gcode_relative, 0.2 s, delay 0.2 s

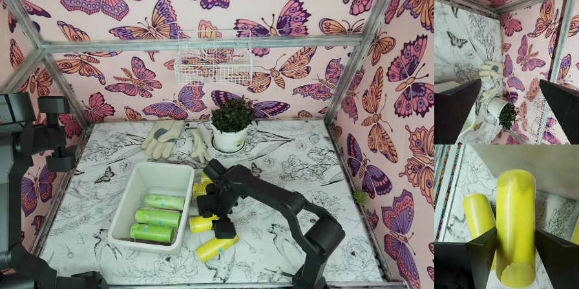R 212 -31 74, -17 37 -91, 98 18 -11, 43. L 357 340 374, 78 -2 -62, 62 -3 78, 86. Camera -121 -52 883, 63 0 -77, -2 -100 -1

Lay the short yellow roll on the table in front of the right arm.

T1 G91 G1 X-0.1 Y-1.5 Z2.4 A0.0 B0.0 C0.0 S37.5
